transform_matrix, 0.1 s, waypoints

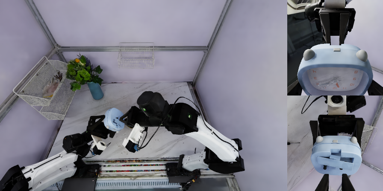R 124 14 426, 26 78 -57, -2 59 81, 17. L 141 82 378, 19 -80 57, 2 -57 -82, 90. Camera -119 -59 882, 63 -2 -77, -2 -100 0
right matrix: -0.965 -0.016 0.261 0.124 0.202 0.589 0.782 0.014 -0.166 0.808 -0.565 0.426; gripper: 0.017
left matrix: -0.981 0.015 0.195 0.141 -0.168 -0.575 -0.801 0.082 0.099 -0.818 0.566 0.378; gripper: 0.090

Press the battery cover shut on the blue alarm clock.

right matrix: -0.972 -0.011 0.235 0.125 0.181 0.600 0.779 0.026 -0.149 0.800 -0.582 0.418
left matrix: -0.981 0.013 0.191 0.141 -0.164 -0.578 -0.799 0.082 0.100 -0.816 0.570 0.378; gripper: 0.070
